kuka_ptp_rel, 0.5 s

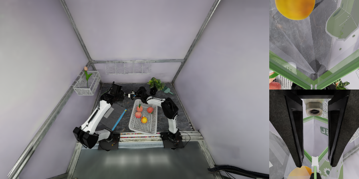R joints 40 118 80 40 -50 -40, 341 151 255, 1 100 1, 75 -1 66, 2. L joints -25 73 78 -52 -5 -107, 323 171 279, 64 -22 -74, 75 -2 66, 29. Camera -115 66 884, 64 -2 -77, -2 -100 0

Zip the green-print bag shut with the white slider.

R: GRIP(0.0)
L: PTP_REL {A1 -0.12, A2 0.10, A3 -0.03, A4 0.13, A5 -0.09, A6 -0.09}
L: GRIP(26.1)
